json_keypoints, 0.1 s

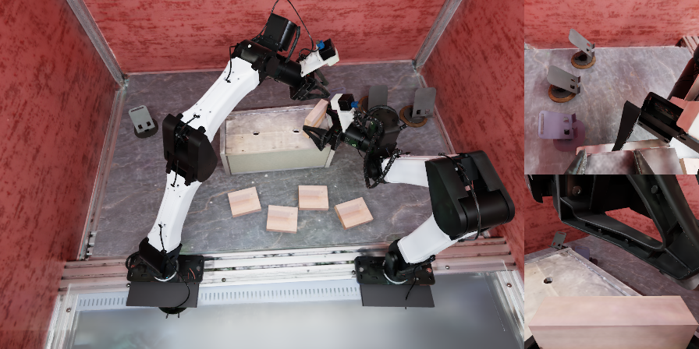R 374 -101 186, 58 81 -11, 81 -58 -3, 86. L 416 -113 258, 2 -86 -50, -100 -2 0, 35. Camera -138 35 845, 46 2 -89, 1 -100 -1
{"right": {"points": [305.2, -198.1, 198.8, 331.4, -70.1, 187.9, 417.3, -131.7, 184.4]}, "left": {"points": [414.0, -9.3, 318.6, 388.4, -113.5, 258.3, 443.8, -112.3, 258.0]}}

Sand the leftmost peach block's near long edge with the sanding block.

{"right": {"points": [306.7, -198.0, 203.7, 349.6, -81.6, 193.9, 403.0, -119.8, 193.6]}, "left": {"points": [414.0, -9.3, 318.6, 390.5, -113.5, 258.2, 441.7, -112.3, 258.0]}}
